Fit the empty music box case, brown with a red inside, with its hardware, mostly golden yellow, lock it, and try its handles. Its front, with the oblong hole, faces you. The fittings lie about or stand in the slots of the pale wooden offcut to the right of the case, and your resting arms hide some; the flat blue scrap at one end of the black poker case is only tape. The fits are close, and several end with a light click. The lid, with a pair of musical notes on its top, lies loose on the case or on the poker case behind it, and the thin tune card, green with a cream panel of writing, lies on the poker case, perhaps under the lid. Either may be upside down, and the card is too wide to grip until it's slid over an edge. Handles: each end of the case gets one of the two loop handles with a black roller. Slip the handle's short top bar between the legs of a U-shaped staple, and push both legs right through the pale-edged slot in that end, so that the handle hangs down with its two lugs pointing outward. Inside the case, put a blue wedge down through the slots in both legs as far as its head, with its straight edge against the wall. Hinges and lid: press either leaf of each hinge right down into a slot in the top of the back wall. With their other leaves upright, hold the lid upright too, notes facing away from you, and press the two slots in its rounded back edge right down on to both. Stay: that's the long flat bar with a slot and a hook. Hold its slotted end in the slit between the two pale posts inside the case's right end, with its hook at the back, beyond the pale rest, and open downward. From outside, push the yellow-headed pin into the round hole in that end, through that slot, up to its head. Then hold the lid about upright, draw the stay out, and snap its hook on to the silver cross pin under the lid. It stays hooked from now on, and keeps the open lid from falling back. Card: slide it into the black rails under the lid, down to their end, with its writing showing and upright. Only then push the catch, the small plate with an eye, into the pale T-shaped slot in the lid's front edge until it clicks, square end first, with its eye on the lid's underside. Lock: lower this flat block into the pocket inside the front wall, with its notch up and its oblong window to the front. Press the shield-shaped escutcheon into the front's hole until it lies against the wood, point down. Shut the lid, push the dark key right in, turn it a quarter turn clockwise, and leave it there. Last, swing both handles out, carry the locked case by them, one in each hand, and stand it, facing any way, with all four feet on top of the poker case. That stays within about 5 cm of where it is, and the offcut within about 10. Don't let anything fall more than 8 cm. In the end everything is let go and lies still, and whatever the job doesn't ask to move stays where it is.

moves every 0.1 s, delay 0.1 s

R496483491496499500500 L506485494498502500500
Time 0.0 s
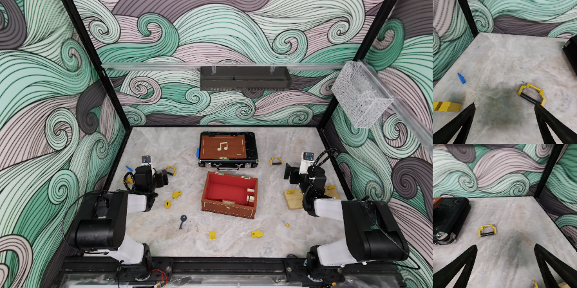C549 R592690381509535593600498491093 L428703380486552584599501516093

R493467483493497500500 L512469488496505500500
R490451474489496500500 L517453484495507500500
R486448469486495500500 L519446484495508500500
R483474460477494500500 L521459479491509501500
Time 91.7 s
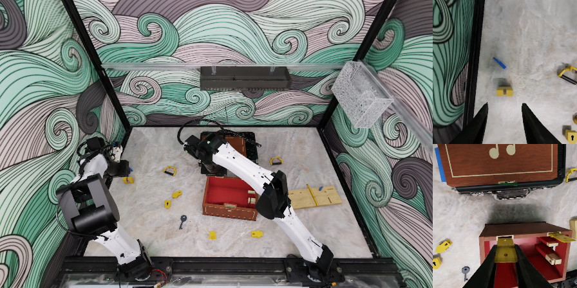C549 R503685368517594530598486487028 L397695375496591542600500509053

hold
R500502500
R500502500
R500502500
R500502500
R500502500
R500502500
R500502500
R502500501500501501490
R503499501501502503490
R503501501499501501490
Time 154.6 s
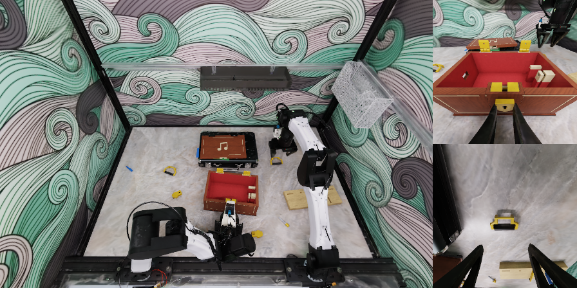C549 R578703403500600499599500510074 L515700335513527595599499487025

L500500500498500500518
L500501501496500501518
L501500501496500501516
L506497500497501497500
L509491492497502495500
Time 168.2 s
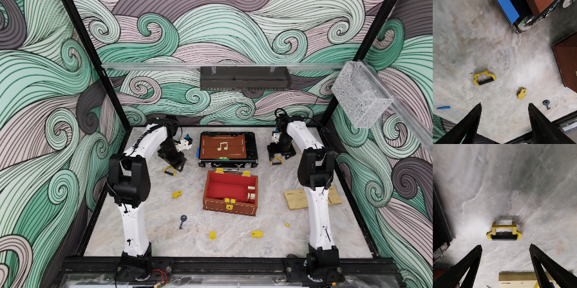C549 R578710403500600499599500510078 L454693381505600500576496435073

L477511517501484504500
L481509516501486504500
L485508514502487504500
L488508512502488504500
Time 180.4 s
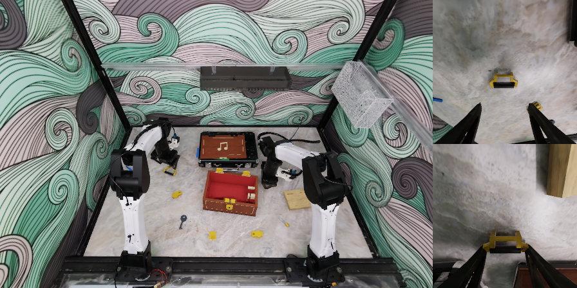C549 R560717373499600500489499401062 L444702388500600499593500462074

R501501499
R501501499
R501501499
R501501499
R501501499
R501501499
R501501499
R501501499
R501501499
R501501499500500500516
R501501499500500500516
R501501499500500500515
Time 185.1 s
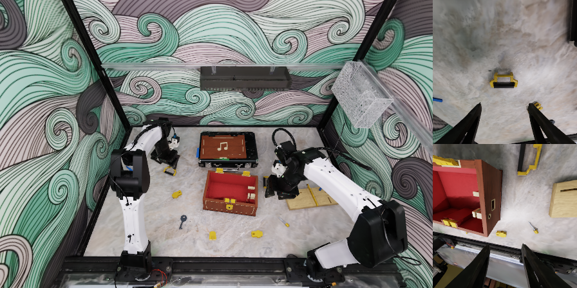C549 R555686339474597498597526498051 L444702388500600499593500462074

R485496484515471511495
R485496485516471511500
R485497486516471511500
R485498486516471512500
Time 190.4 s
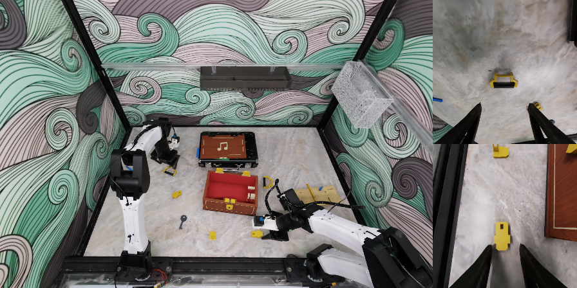C549 R545715316442582501499498600046 L444702388500600499593500462074

R502504496
R502503497
R501501499
hold
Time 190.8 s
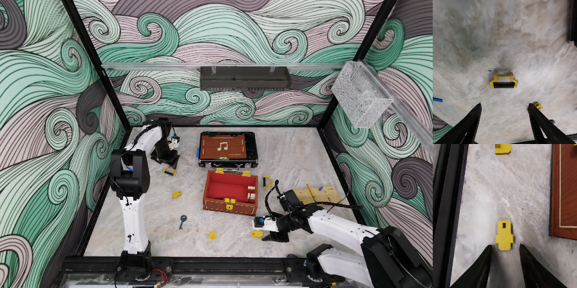C549 R546716315443582500499500600046 L444702388500600499593500462074

hold
hold
R500500500500500500460
R500500500500500500460
R500500500500500500476
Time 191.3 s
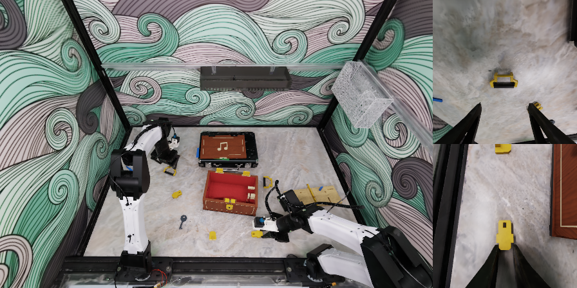C549 R546716315443582500499500600021 L444702388500600499593500462074

R500500500500500500483
R500500500500500500484
R500500500500500500484
R500495500
R500490499
R500485500
R499481501
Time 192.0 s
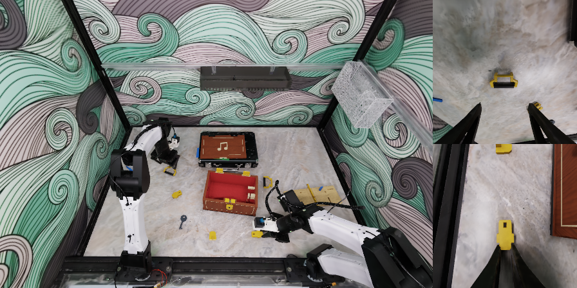C549 R546716314443582499499500600017 L444702388500600499593500462074

R499484502
R499490501
R500494500
R499495502
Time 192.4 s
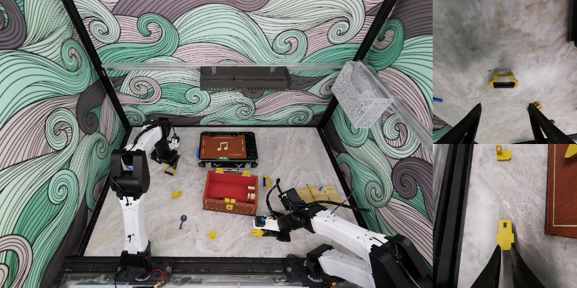C549 R546713314443582499499500600017 L444702388500600499593500462074

R499495503
R498494504
R498495503
R499496502
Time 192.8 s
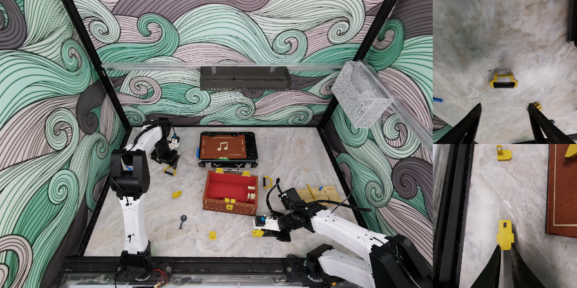C549 R546712314443582499499501600017 L444702388500600499593500462074

hold
hold
hold
hold
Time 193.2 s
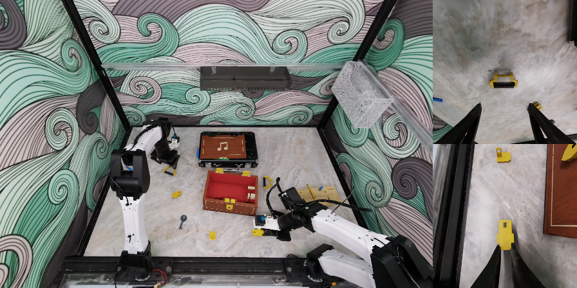C549 R546711314443582499499500600017 L444702388500600499593500462074

R509487505501503494490
R519475509503505488490
R529473518503506486490
R537481520501506484490
R542493518496505483490
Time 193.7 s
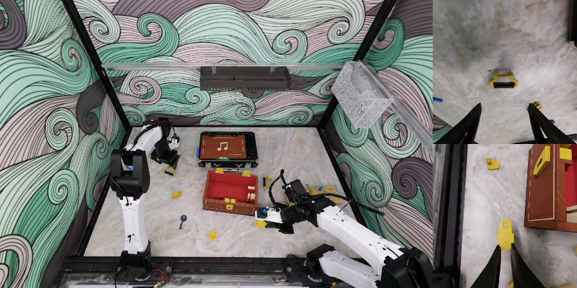C549 R549702321447585508505493600017 L444702388500600499593500462074

R538498519495502484490
R535499523496500487490
R532498527498499488490
R523500517498498491490
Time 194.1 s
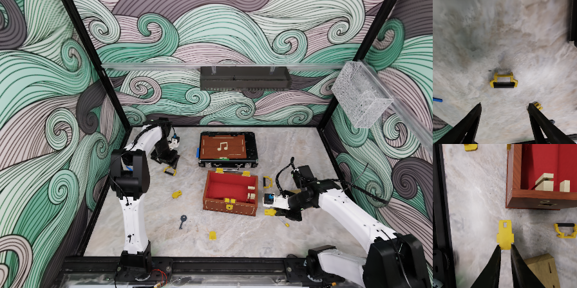C549 R560698331458590509510495599017 L444702388500600499593500462074

R520502519498497492490
R521504522497498492490
R525504532497500491490
R519504523498499492490
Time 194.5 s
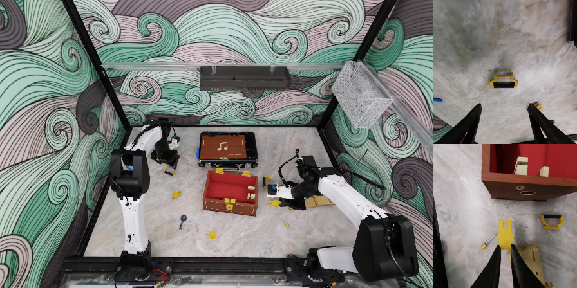C549 R566697340463593508510495599017 L444702388500600499593500462074

R518505522498499492490
R518507524497499492490
R522508533496501492490
R518508523496500493490
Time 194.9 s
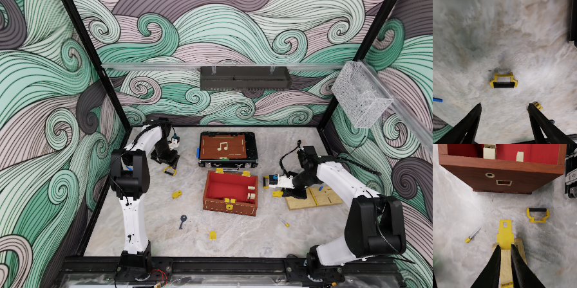C549 R570697350468594508510495599017 L444702388500600499593500462074

R517510522496500493490
R517512523496500492490
R519514529495501492490
R518519527495501491490
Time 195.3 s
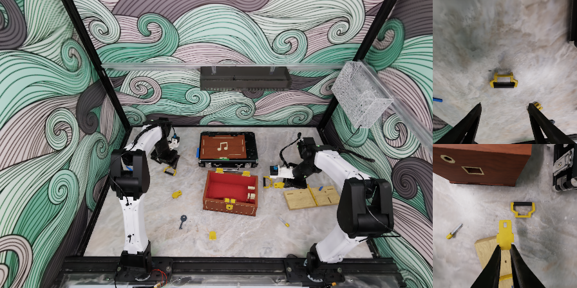C549 R574698361472596508511495599017 L444702388500600499593500462074

R516520519494501491490
R513520512494500492490
R511517508495500493490
R507517504496500494490
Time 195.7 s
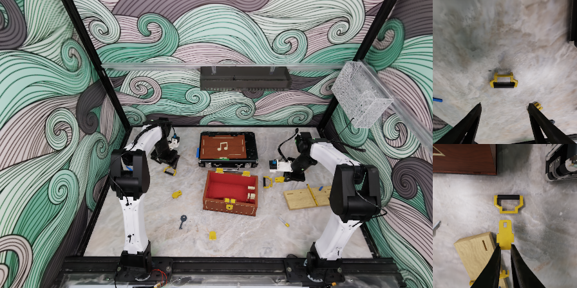C549 R578703369477597506511497599017 L444702388500600499593500462074

R505516502496500494490
R503517501496500495490
R502516503497501495490
R499514502497501496490
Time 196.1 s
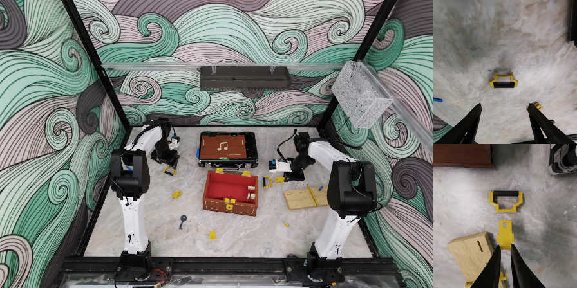C549 R579706371479598504511499599017 L444702388500600499593500462074

R496512501498500496490
R494511501498500496490
R496510500498501497490
R499510499498501497490
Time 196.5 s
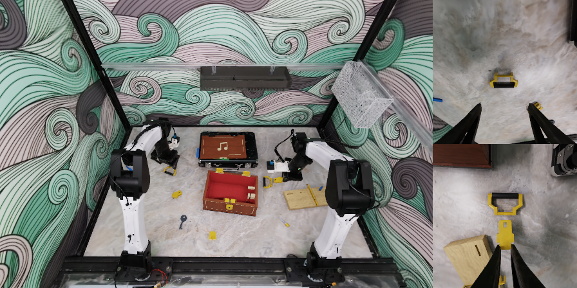C549 R577707371480598503510499599017 L444702388500600499593500462074

R501509499498502497490
R501509499498502497490
R501509498497501497490
R501509498497501497490
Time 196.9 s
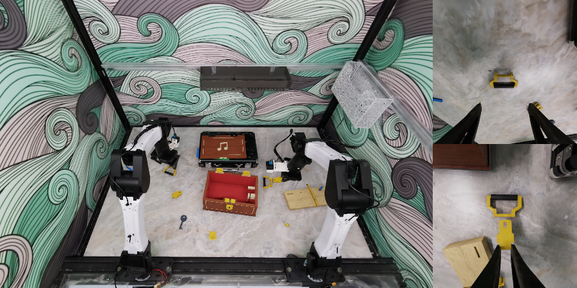C549 R577707372481598504511498599017 L444702388500600499593500462074

R501508498498501497490
R501505498
R501502499
R501502498
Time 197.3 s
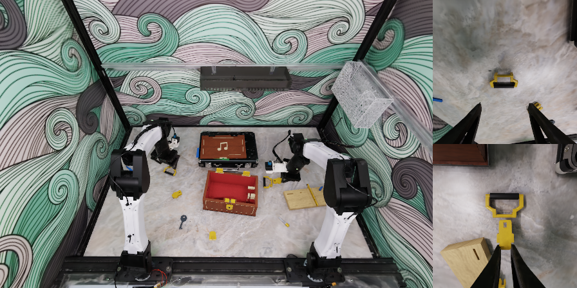C549 R577709372483599503512499599017 L444702388500600499593500462074

R500501497
R500501497
R500501497
R500501498
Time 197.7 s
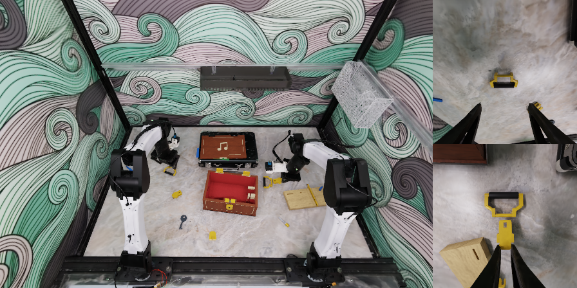C549 R577709372484599503512499599017 L444702388500600499593500462074

hold
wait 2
R496501500
R493503501
R490504502500500502490
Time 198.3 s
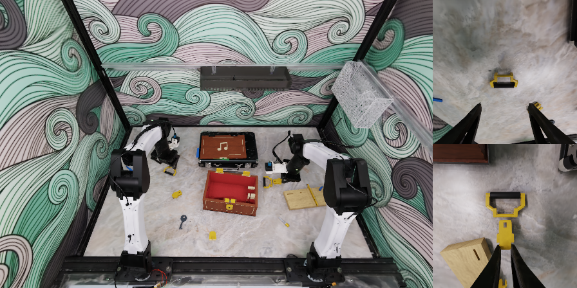C549 R577710371484599502512500599017 L444702388500600499593500462074

R490505502500500504490
R492506502500500505490
R492508501500501511490
R492510501501501516490
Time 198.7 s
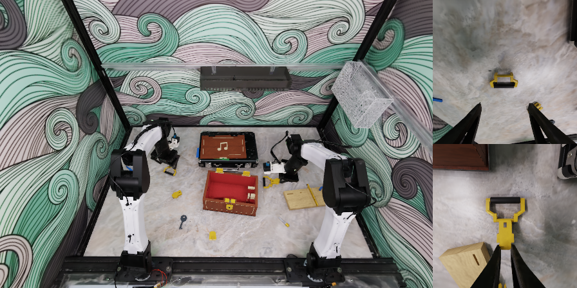C549 R575710371482598503511499599017 L444702388500600499593500462074

R492509502501500517490
R495506504501500513490
R496504504501499508490
R497502503501499505490
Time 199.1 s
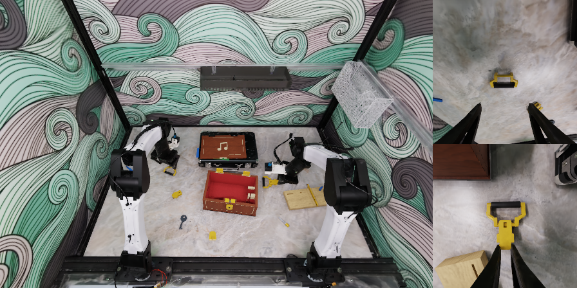C549 R573712371470595504513500599017 L444702388500600499593500462074

R498502501501499504490
R499502501500499503490
R499501501500499503490
R500501501
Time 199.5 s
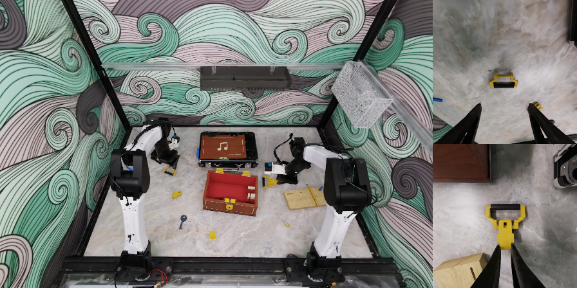C549 R572713372468595504512500599017 L444702388500600499593500462074

hold
hold
hold
hold
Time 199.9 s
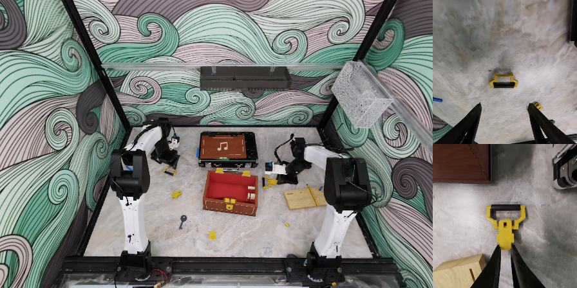C549 R572713372466594504512500599017 L444702388500600499593500462074

hold
R498501502500500502490
R496501502501500505490
R494502502501500508490
R492503502501500510490
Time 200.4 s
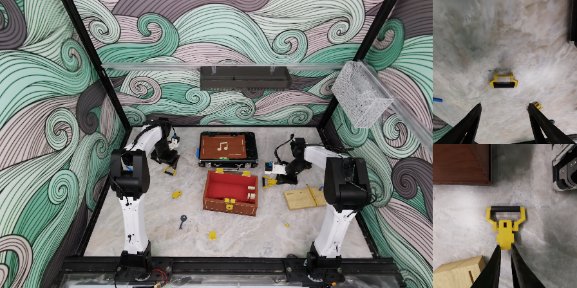C549 R572713372463593504512500599017 L444702388500600499593500462074

R493502500501500508490
R493501499500500506490
R495500498500500503490
R497500498
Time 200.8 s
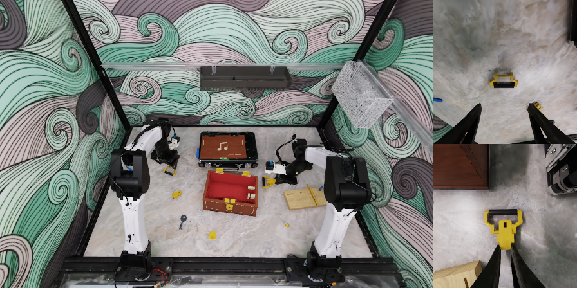C549 R570714373458590505512500599017 L444702388500600499593500462074

R497500498
R497500497
R498500497
R499500498
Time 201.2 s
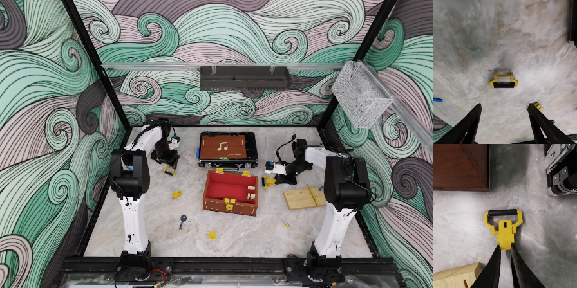C549 R570714373457590505512500599017 L444702388500600499593500462074

R500499498
R500500498
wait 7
R503497498499496494490
R505495497498492488490
R505496498498492488490
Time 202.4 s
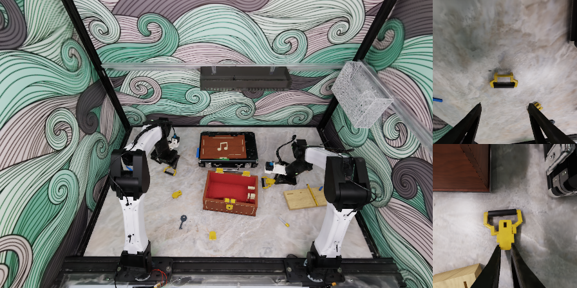C549 R570714372457590505511500599018 L444702388500600499593500462074

R502497499499494491490
R501498501500496495490
R501498503501498497490
R501498503501498497490
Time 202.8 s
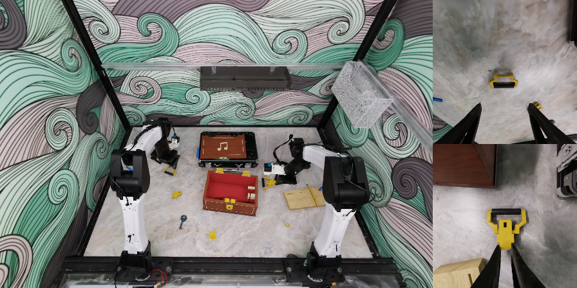C549 R570714371463593501507501600018 L444702388500600499593500462074

R501498503501498497490
R501498503501498497490
R501498503501498497490
R501498503501498498490
R501499503
R501499503
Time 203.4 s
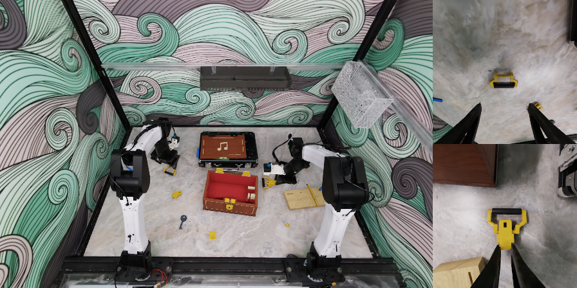C549 R570713371465594501506501600018 L444702388500600499593500462074

R500499503
R499499503
R499499502
hold
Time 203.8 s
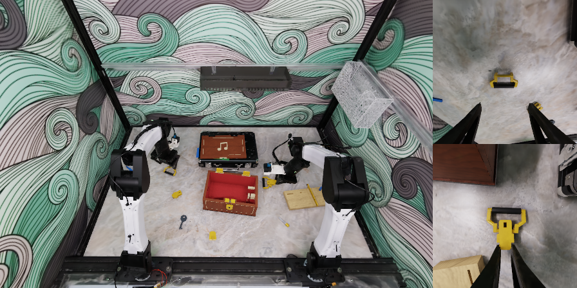C549 R571713372466594501505500600018 L444702388500600499593500462074

hold
hold
hold
hold
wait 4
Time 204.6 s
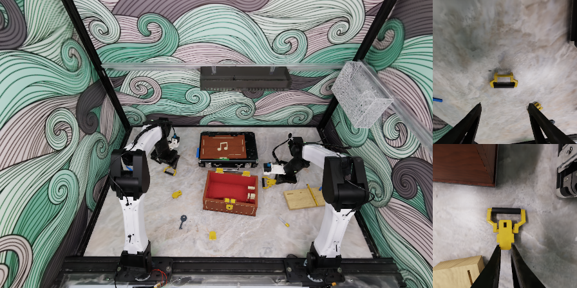C549 R570713372465594501505500600018 L444702388500600499593500462074

hold
hold
R500502501500502503490
R500503501501505506490
R499503501501505508490
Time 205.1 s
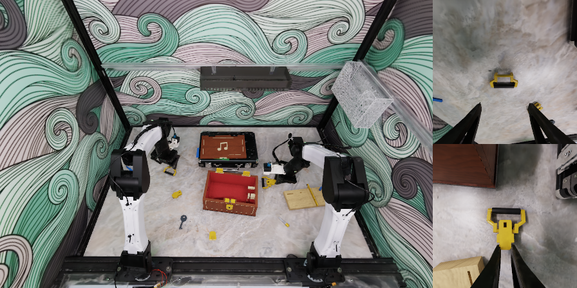C549 R570713372464593502505500600018 L444702388500600499593500462074

R498505499501504509490
R497503498500502507490
R497503498500501505490
R498503498
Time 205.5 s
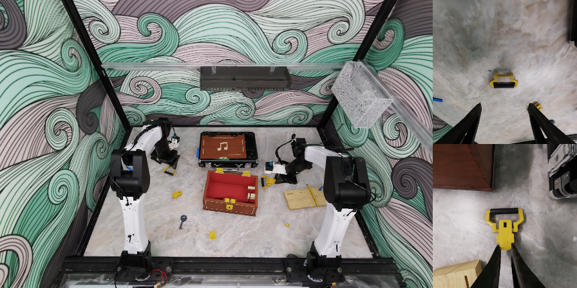C549 R570713373457590504508499600017 L444702388500600499593500462074

R500504497
R500504497
R501504497
R501504497
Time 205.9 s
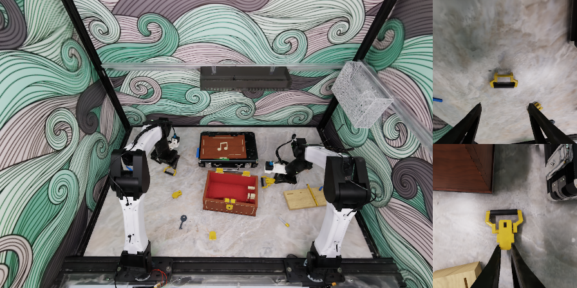C549 R569713373456590504508499600018 L444702388500600499593500462074

R501503497
R500502498
hold
hold
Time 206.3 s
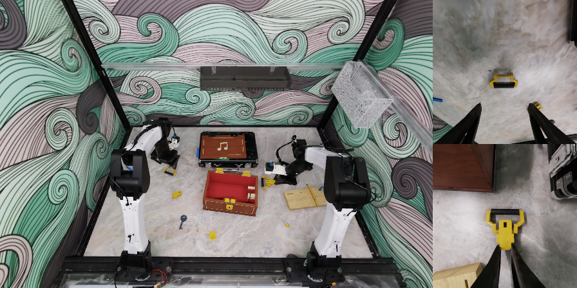C549 R569714372455589504509500600018 L444702388500600499593500462074

hold
R499499499499501496490
R498498498499502492490
R498499499500503496490
R498499500500502500490
hold
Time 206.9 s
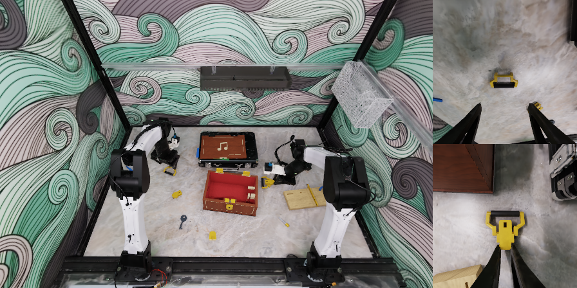C549 R568714372456590504509500600017 L444702388500600499593500462074

hold
hold
hold
hold
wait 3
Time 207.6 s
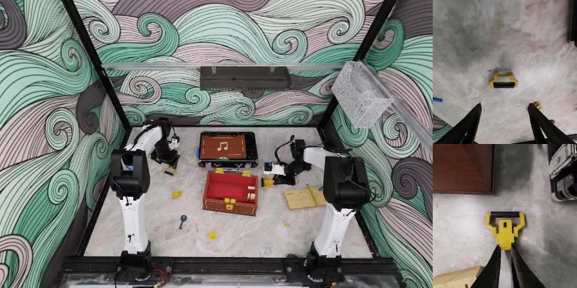C549 R568714372456590504510501599017 L444702388500600499593500462074

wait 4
R499497500501500506490
R498495500502500513490
R495492500503500519490
R492488503504499523490
